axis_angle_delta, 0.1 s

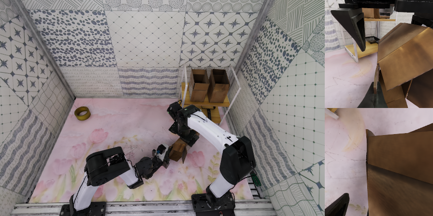R 279 -188 152, 14 -11 -98, -71 -70 -2, 91. L 243 -120 112, 67 -74 0, -74 -67 0, 2. Camera -133 -28 888, 64 -7 -76, -7 -100 2

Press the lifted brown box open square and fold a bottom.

right position: 0.0 -0.2 -2.8; rotation: -0.34 -0.43 0.83 0.4; gripper: 9.2
left position: -0.2 -0.1 0.0; rotation: 0.31 -0.28 -0.91 0.5; gripper: 0.0
